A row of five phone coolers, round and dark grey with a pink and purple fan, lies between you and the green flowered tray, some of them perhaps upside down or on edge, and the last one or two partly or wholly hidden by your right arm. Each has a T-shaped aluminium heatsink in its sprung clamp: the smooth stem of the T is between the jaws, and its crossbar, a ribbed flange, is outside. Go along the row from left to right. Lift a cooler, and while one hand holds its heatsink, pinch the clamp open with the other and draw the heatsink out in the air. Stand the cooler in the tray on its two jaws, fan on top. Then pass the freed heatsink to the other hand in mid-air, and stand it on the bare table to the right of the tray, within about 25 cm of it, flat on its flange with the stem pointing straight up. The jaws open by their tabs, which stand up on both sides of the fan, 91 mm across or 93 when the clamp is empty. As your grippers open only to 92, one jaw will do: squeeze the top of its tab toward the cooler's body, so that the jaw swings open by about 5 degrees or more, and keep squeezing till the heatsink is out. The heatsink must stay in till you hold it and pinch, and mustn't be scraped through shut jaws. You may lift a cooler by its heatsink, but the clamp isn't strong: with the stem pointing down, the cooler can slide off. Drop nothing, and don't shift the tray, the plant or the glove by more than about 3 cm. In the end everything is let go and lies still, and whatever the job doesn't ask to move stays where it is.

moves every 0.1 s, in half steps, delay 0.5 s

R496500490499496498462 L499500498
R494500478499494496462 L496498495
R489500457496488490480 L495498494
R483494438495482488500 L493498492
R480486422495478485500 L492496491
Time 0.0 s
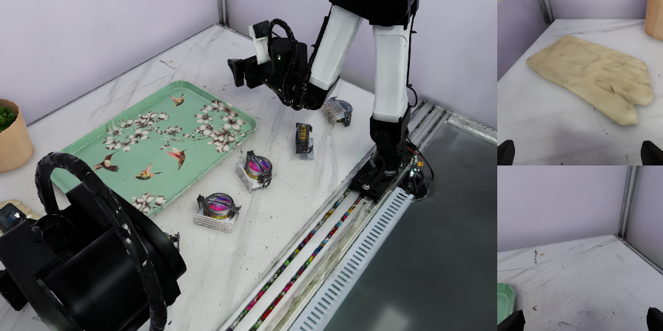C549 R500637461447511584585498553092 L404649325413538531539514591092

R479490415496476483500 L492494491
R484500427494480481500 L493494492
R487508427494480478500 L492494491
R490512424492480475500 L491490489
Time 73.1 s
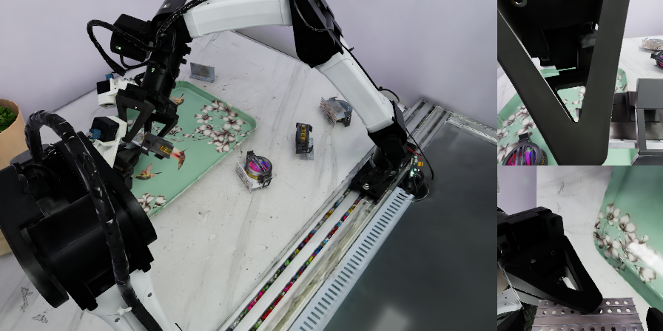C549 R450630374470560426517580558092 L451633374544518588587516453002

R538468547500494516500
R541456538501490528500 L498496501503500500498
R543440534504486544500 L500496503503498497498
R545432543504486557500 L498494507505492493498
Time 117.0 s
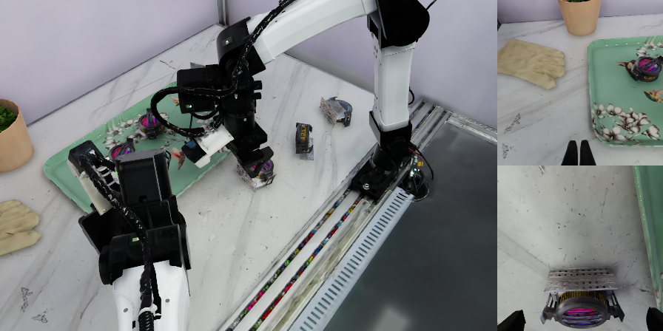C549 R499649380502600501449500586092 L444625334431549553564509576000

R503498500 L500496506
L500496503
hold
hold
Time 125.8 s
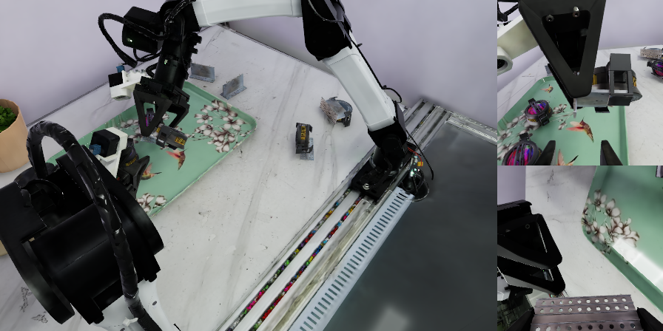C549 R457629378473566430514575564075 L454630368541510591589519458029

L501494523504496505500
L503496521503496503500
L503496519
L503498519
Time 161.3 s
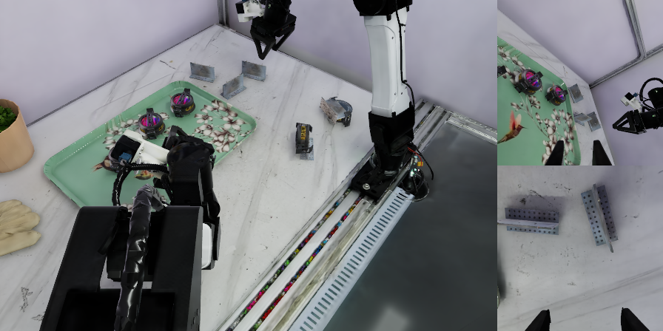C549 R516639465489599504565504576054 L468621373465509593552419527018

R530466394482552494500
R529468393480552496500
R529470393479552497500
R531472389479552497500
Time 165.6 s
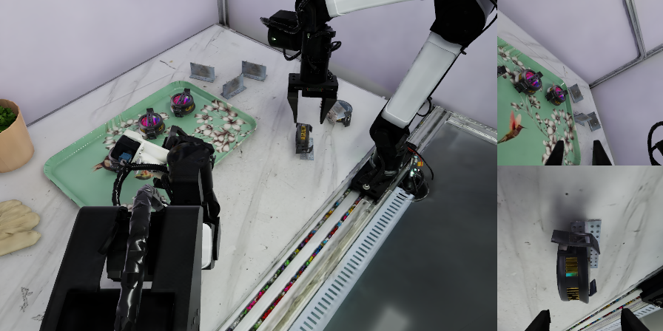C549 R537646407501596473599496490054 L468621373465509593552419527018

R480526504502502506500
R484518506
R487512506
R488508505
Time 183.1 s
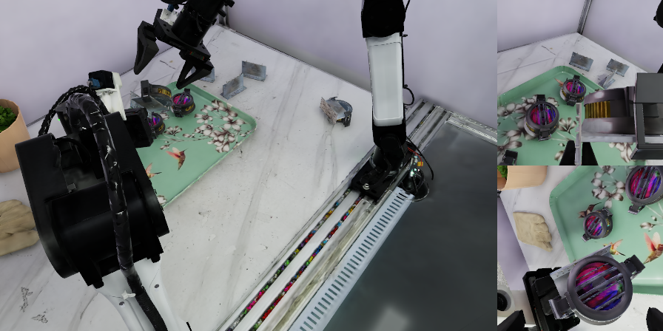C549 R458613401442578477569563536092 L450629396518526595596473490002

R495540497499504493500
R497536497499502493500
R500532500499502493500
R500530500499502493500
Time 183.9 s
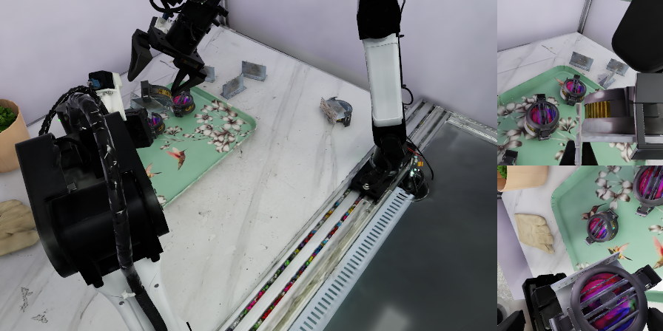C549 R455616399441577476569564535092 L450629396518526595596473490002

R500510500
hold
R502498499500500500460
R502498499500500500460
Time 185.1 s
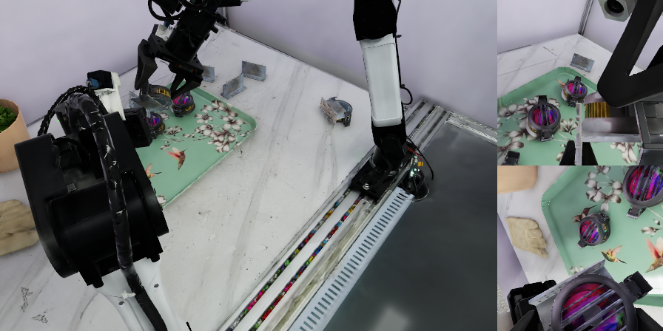C549 R455620400443579478572561533071 L449628396517525595596473490002

R502496496 L502504499
R502496496 L502504499
R502496496
R502496496 L502504499
R502496496
R502496496
R500494497
R500494497
R500494497
R500494497
R500494497
R500494497
R500494497
R500494497
R500494497
R500494497
R500496497
R499496498
R499496498
R499496498
R499496498
R499496498
R499496498
R499496498 L489504502
R499496498 L479506503
R499496498 L460510506
L444512509
R498498504 L430510520499504498498
R500498506 L430508529495508494498
R500500506 L457498542490516485498
R501506507503504497490 L488482547489524481498
R508504522505506496490 L518480548485532473498
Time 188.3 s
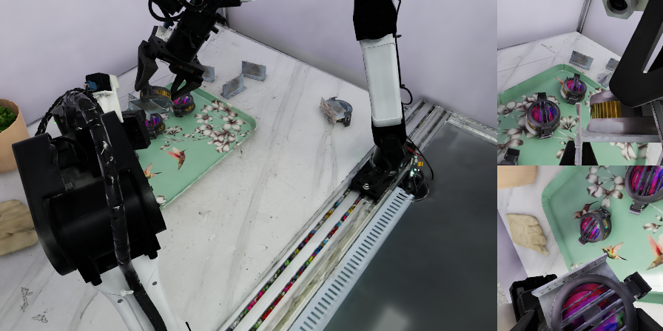C549 R456620399443579475571562533071 L448630396519526595595471488002

R514502535505508496490 L534490545480534467498
R526504539511506498490 L542502540476534463498
R534506542518504500490 L547506536472534461498
R531520539530502501490 L545504530474530464498
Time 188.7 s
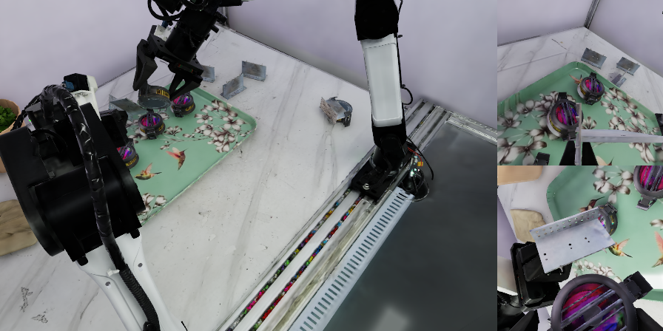C549 R455619397442577473569564534071 L437633401523529593593465488002

R519534534537500503490 L538500525476528466498
R507548526546500505490 L536500517478524469498
R501556523553498507490 L532498515481522472498
R497554515560496509490 L531500508483520475498
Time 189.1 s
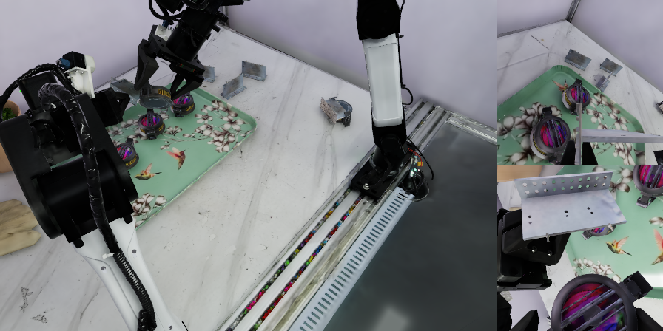C549 R457618397443577473569563535071 L439630409539531587586453478002

R493546519563498512490 L528498508486518478498
R489540528564500516490 L524496503490514482498
R488536532565500518490 L521494500493512485498
R489536533565500518490 L517492498496510490498
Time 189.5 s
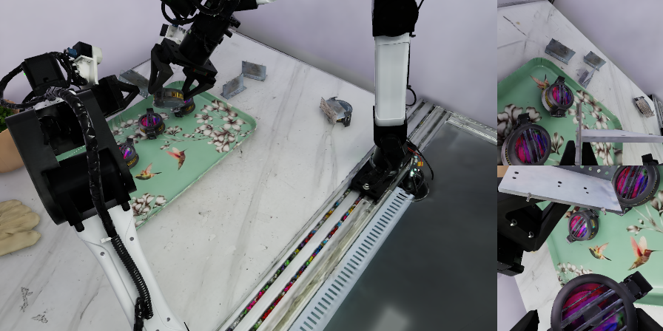C549 R462623399443580483568558545071 L443630415553533578576440474002

R488534532567500519490 L513490497499508493498
R488532529567502519490 L511492498500506494498
R488528529567502519490 L510492496500506494498
R486522530564504522490 L509492498502506496498
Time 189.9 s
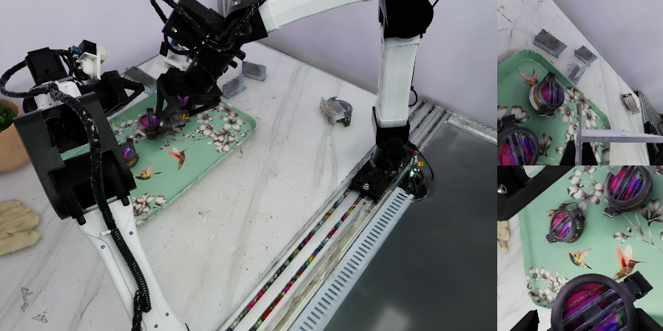C549 R464631395443582496563548561071 L445631418560533573569433474002

R486522533562504520490 L507492499502504496498
R488532535555506518490 L506494500
R488542535551508517490 L503496500
R490540535539510511490
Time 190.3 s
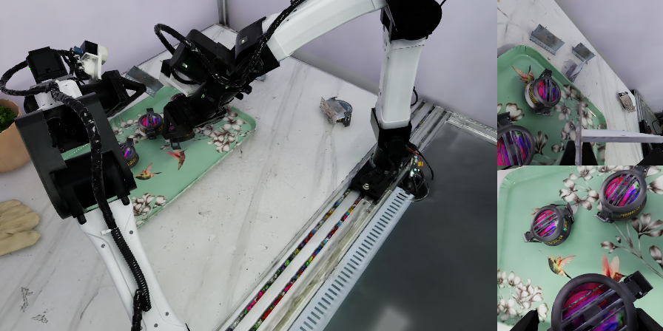C549 R465641394438577514555530578071 L446631417562533571567430474002

R493546535528512508490
R492538533519514507490
R493538532517514507490
R499542530514514504490
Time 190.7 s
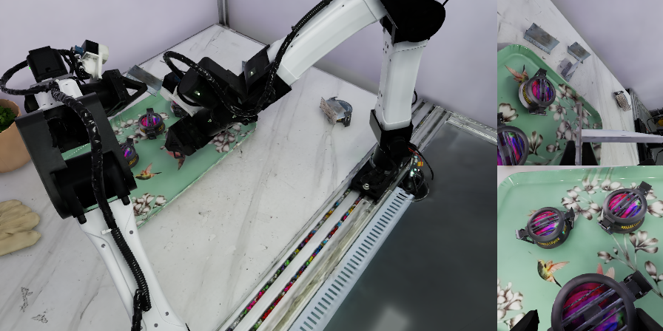C549 R465644392431567528548514586071 L447630417564531570565429473002

R504538529513514502490
R504534526511514501490
R504534526510514502490
R505538527510514499490
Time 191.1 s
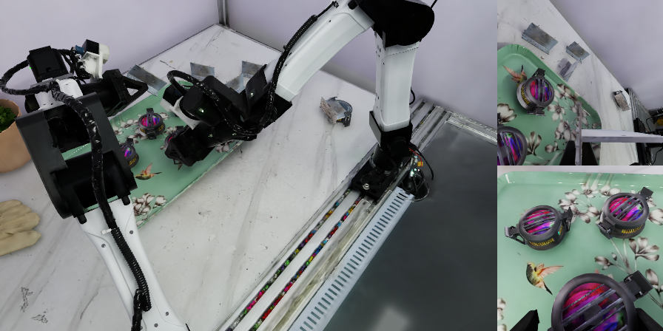C549 R464649393429562533547507588071 L447630417564531570565429472002

R508542528510514499490
R508542528510514499490
R508534528510514499490
R508528528510514499490
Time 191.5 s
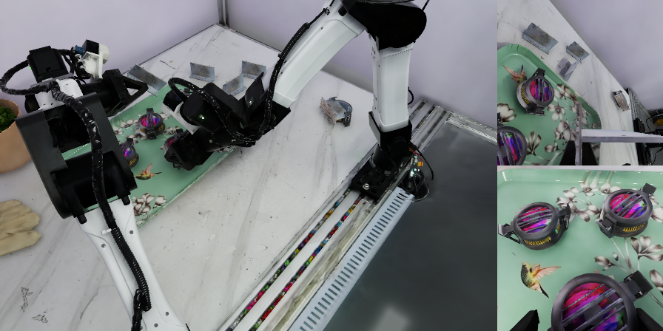C549 R463652393428561534547507588071 L447630417564531570565429473002

R508524528510514499490
R508524528510514499490
R509524526510514499490
R511522525509512498490
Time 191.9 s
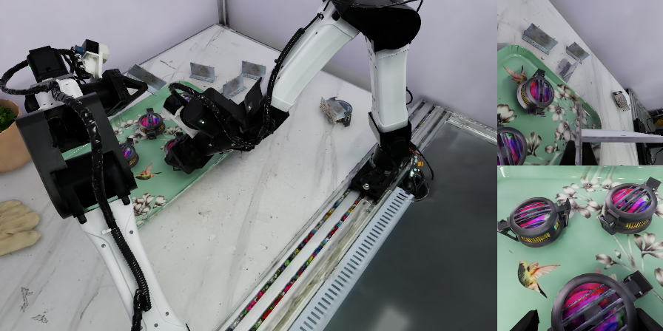C549 R463655393428561534547507588071 L447629417564531570565429472002

R509512519507510499490
R507508515504506499490
R506508510
R505508506
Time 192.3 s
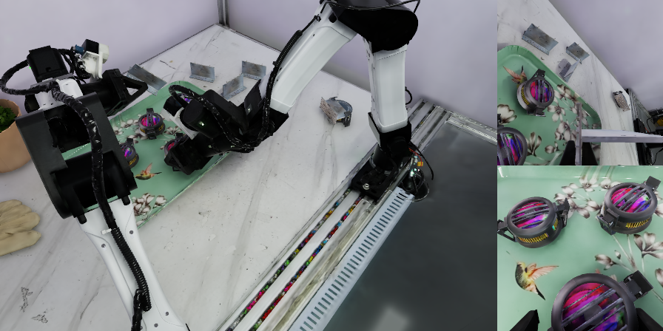C549 R463656394428560535548506588071 L447629417564531570565429472002

R504508502
R504508499
R506508500
R506508500
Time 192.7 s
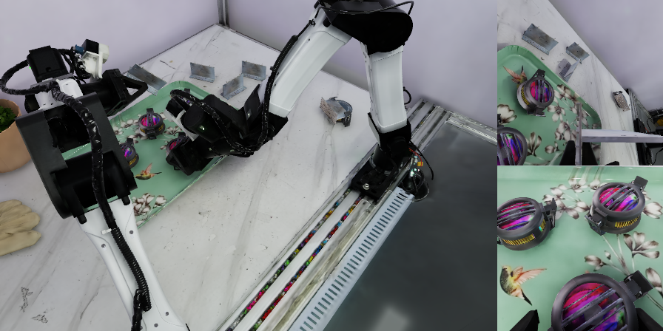C549 R463657396429558540551504586071 L447629417564531570565429472002

R506508500
R504508499
R504508499
R504506499
R504506499
R504506499
R504506499
R504506499
R504506499
R504506499
R504506499
R502504499500500497522
R500500497499500498522
R499500496500500500520
R489486494498500507500
R482476494499500511500
R479474494498502513500
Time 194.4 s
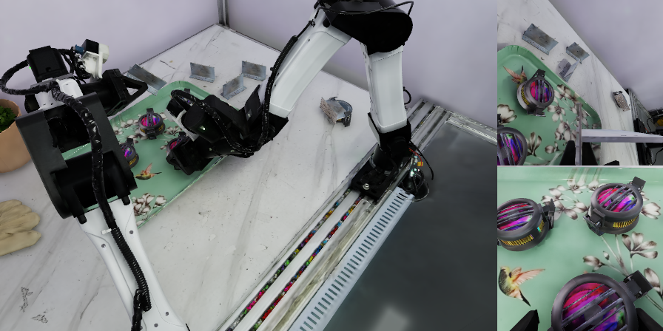C549 R464657396429558540552504585071 L447629417564531570565429472002

R479466494498502513500
R481456493497502515500
R479440491497500515500
R478426490497502518500
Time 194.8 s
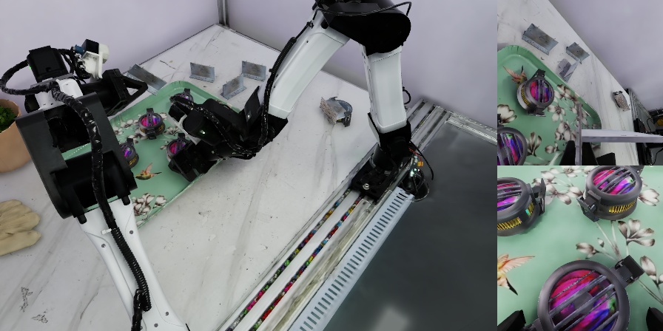C549 R466660396433562541552500585092 L447629417564531570565429472002

R480404489497502521500
R475382487497502524500
R475364490497500527500
R475356493498500525500
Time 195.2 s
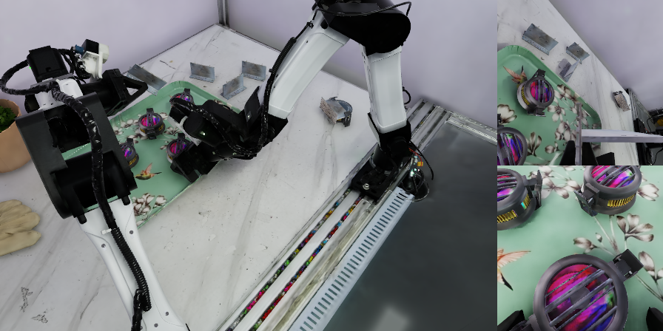C549 R467661396434563541552498586092 L447629417564531570565429472002

R480352504504494529500
R483352514511488531500
R485360529519480531460
R486370536522474531460
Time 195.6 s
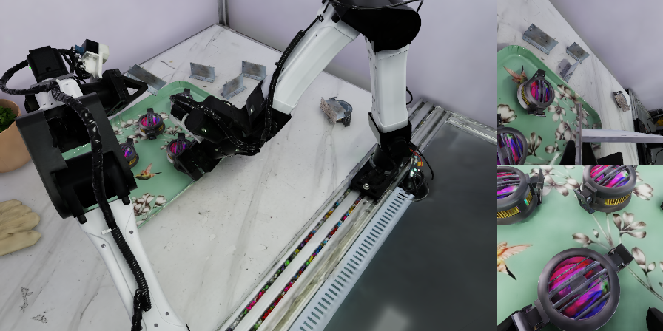C549 R469657396436565541551497586092 L447629417564531570565429472002

R487384546526468533460
R480382544529464536480
R474376541530460540489
R470366536531456545500
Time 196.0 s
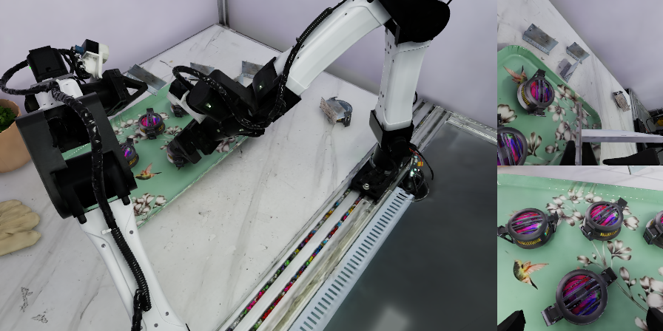C549 R469643396430560540548497588083 L447629417564531570565429472002

R462368533531458548500
R458372525529460546500
R458384513524466543500
R454400502517474538500
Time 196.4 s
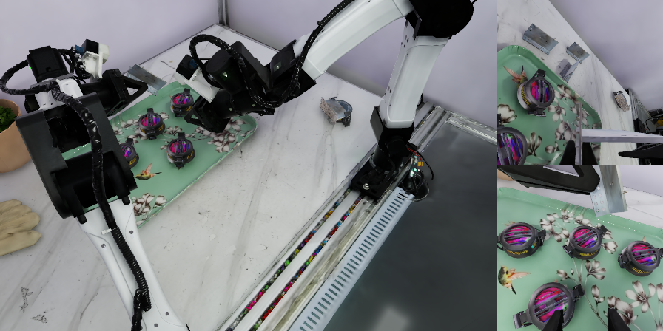C549 R472635405424554537537487592034 L447629417564531570565429472002

R453412498512480535500
R451420498509486532500
R450422503506492532500
R450412506505494533500
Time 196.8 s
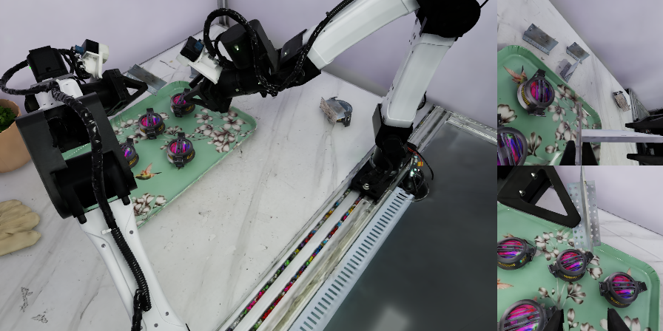C549 R470629412417545532525480595033 L447629417564531570565429472002

R451408508504494536500
R453408509506496534500
R453412509505496533500
R458412507505496533500
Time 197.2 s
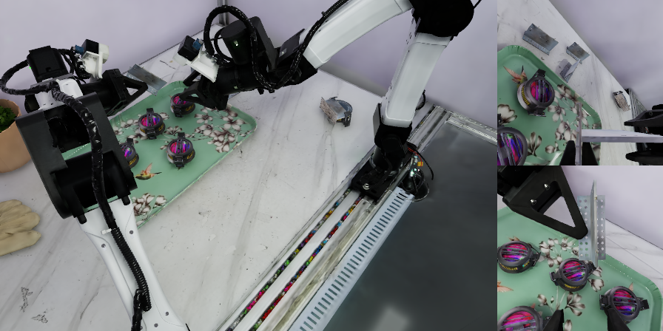C549 R467629413413542525516476596033 L447629417564531570565429472002

R464410507505496533500
R470410505505496533500
R470412505503496531500
R470412505503498531500
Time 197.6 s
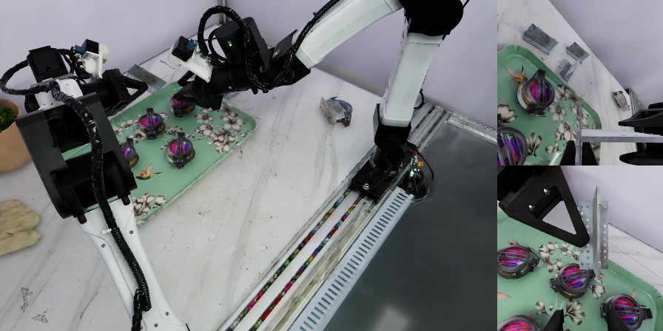C549 R464629414412541524515475596033 L447629417564531570565429472002

R470412505503498531500
R474420504504498529500
R483440502502498524500
R491460502502498517500
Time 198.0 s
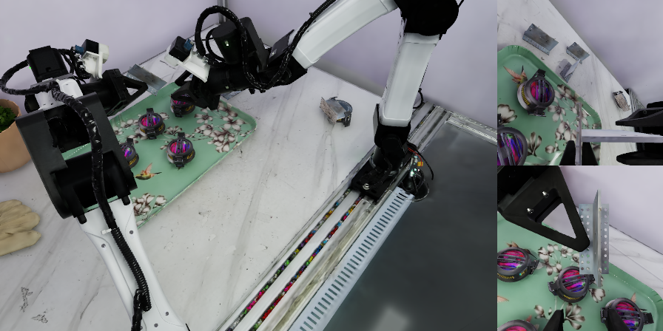C549 R463629414412541524514475596033 L447629417564531570565429472002

R496474501501500510500
R500484500
R502490499
R502492499
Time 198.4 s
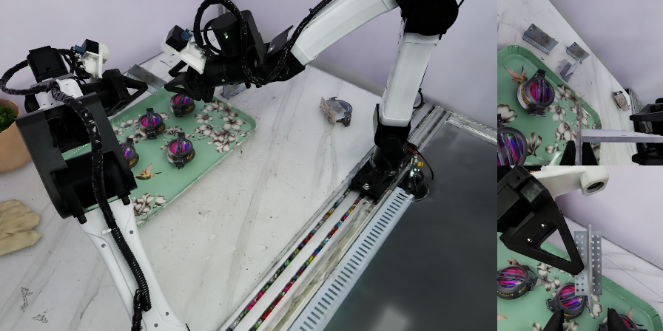C549 R460622414409533523516475596033 L447629417564531570565429472002

R502492499
R502494499
R502494499
hold
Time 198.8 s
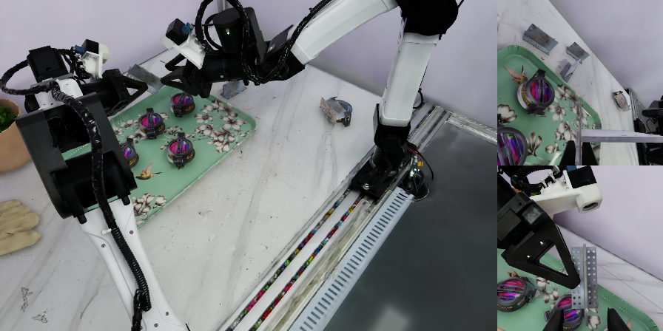C549 R459619415407528523516476596033 L447629417564531570565429472002

hold
hold
R501504502
R501506502
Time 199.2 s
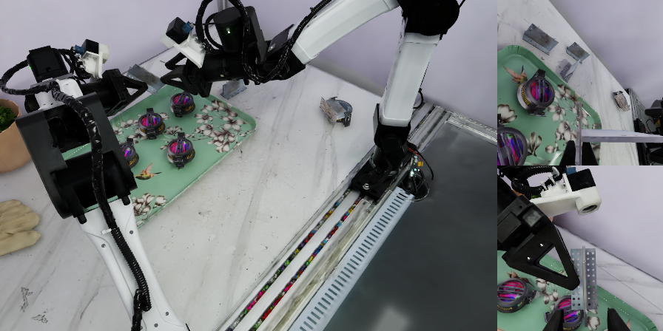C549 R459618415407528523516476596033 L447629417564531570565429472002

R500506500
R502506499
R502504499
R500504500
R494508502
R488510505
R477516507
R467528508
R470536508
R472536508
R476524505
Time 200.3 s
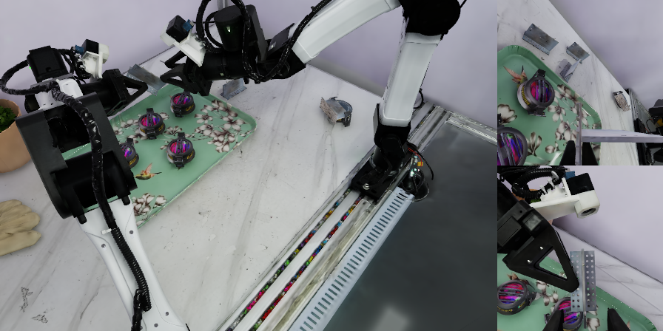C549 R459617415407527523517476596033 L447629417564531570565429472002

R474516507
R475516508
R480518507
R480520507
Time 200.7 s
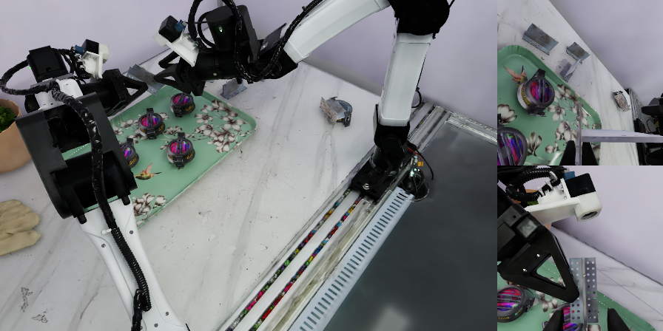C549 R455619415407528523517476596033 L447630417564531570565429472002

R478520508
R480520507
R485518507
R490516506
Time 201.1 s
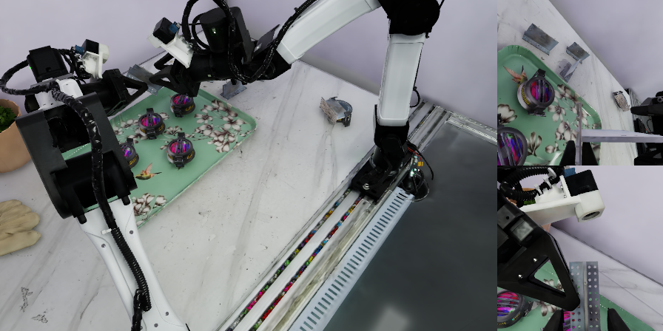C549 R452619416407528523517476596033 L447630417564531570565429472002

R491516505
R491516505
R492518507500500500489
R494516505500500500489
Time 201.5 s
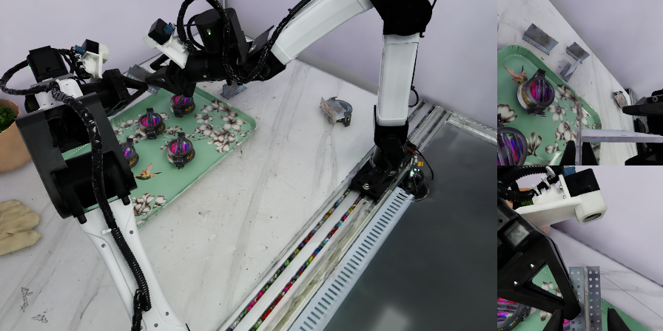C549 R450620416407528523517476596033 L447630417564531570565429472002

R498506504500500500494
hold
hold
hold
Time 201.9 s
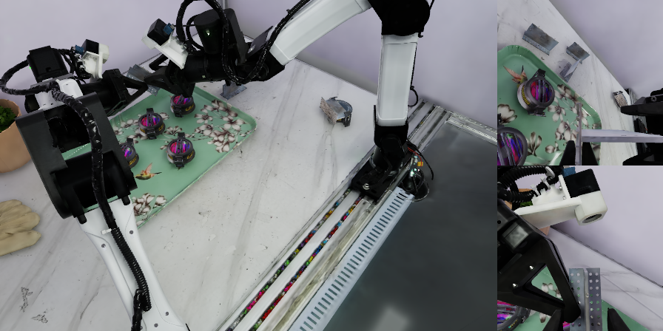C549 R450621416407528523517476596031 L447630417564531570565429472002

R500500500500500500478
R500500497500500500478
R500500500500500500492
hold
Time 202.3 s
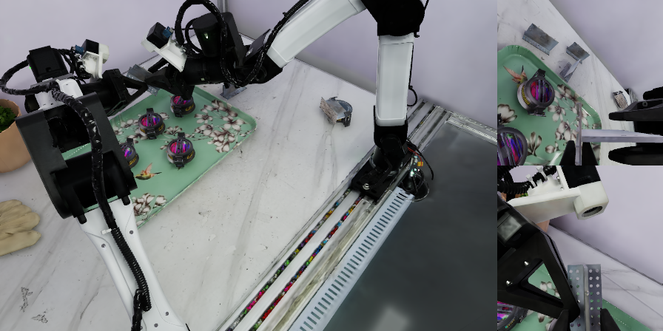C549 R449622417407528524517476596023 L447630417564531570565429472002

hold
hold
hold
hold
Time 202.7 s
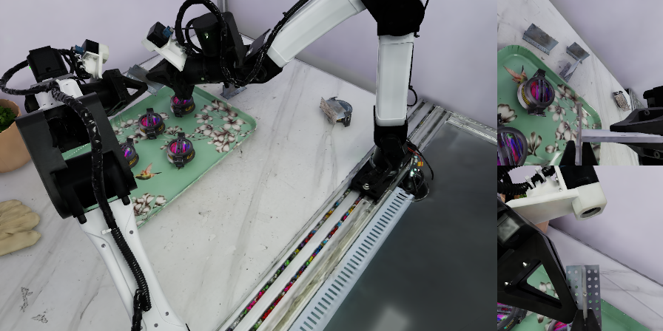C549 R449622417407528524517476596002 L447630417564531570565429473002

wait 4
L500500500500500500516
L500500500500500500516
L500500500500500500513
hold
L493498492
L486494483
L474486467
L461478452
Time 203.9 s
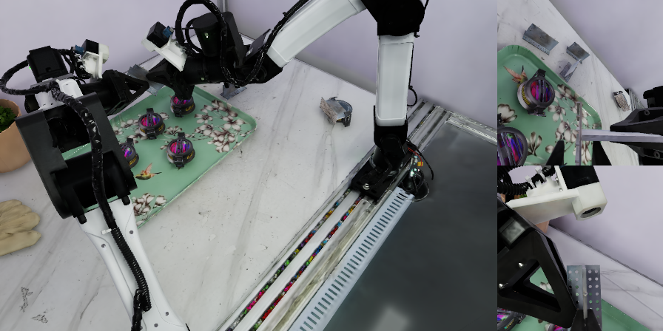C549 R449622417407528524517476596002 L447630417564531570565429472017

R504502507499500498499 L465468429495500491500
R509506516496502495499 L475456413491500484500
R509506519496502495499 L491450426495500485500
R516512534495504491499 L510442423494502478500
R522514544492504488499 L524444418491500471500
